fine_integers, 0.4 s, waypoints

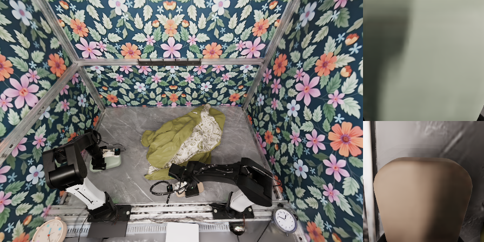R 100 -97 20, -1 -3 -100, 99 17 -1, 56. L 265 413 13, -2 2 -100, -96 -27 1, 84. Camera -121 -42 857, 64 -2 -77, -2 -100 0
9976,-9650,1960,20145,23927,-479,5568,26530,41288,1289,-25022,18941,388,8381

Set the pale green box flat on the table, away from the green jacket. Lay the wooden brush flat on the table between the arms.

9925,-9361,1261,20394,23821,-309,7326,26540,41215,880,-25078,18993,103,9240
